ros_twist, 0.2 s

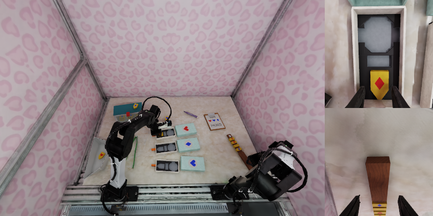R 153 -473 59, 20 5 -98, -26 97 0, 52. L 366 85 38, 7 -33 -94, -99 -16 -1, 38. Camera -112 66 893, 64 0 -77, -1 -100 0

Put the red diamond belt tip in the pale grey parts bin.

right_twist: {linear: {x: 0.000, y: 0.000, z: 0.000}, angular: {x: 0.00, y: 0.00, z: 0.00}}
right_gripper: {position: 0.051}
left_twist: {linear: {x: 0.001, y: -0.001, z: 0.002}, angular: {x: 0.00, y: 0.00, z: 0.00}}
left_gripper: {position: 0.038}
